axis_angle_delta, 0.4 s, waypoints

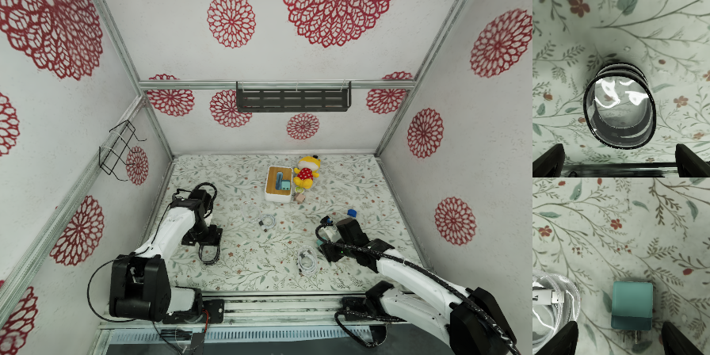R 209 -179 56, 45 31 -84, 53 -85 -3, 65. L 209 282 90, -1 0 -100, -6 -100 0, 87. Camera -134 62 879, 64 -1 -77, -2 -100 0

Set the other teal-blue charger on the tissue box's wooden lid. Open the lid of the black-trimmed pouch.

right position: 3.2 -0.5 -1.9; rotation: 0.06 -0.85 -0.52 9.6; gripper: 6.6
left rotation: -0.31 -0.22 -0.92 0.1; gripper: 8.8
